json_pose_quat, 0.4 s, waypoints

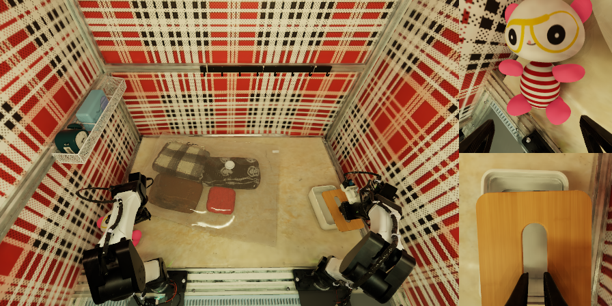R 242 -442 104, 43 4 -90, 14 -99 2, 15. L 174 439 127, -15 49 -86, 60 -65 -47, 88. Camera -107 53 912, 63 -2 -78, -1 -100 1
{"right": {"position": [0.242, -0.442, 0.104], "rotation": [0.006, -0.972, -0.071, -0.224], "gripper": 0.015}, "left": {"position": [0.174, 0.439, 0.127], "rotation": [0.266, -0.907, -0.326, -0.014], "gripper": 0.088}}

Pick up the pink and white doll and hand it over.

{"right": {"position": [0.284, -0.424, 0.097], "rotation": [-0.041, -0.967, -0.059, -0.245], "gripper": 0.024}, "left": {"position": [0.168, 0.460, 0.077], "rotation": [0.267, -0.915, -0.302, -0.018], "gripper": 0.089}}
